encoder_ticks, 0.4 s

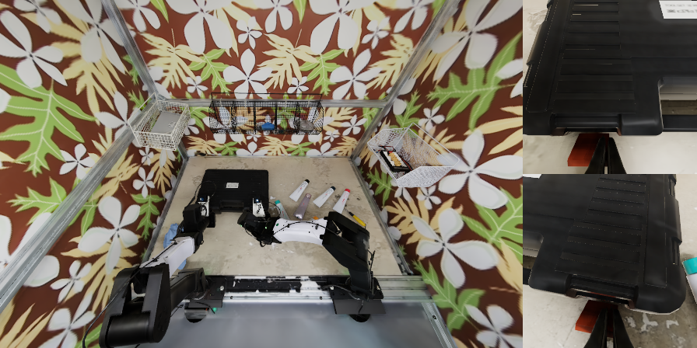R joints 64 118 74 -13 38 43, 294 80 57, 73 13 -68, 17 -99 0, 4. L joints 5 69 16 11 4 3, 301 316 58, 74 -1 -67, -1 -100 0, 4. Camera -45 63 797, 63 0 -78, 0 -100 0
2777,3396,2890,1905,2476,2536,4,2108,2830,2231,2172,2088,2087,4

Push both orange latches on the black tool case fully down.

2790,3412,2884,1854,2442,2589,3,2111,2835,2202,2131,2085,2093,4
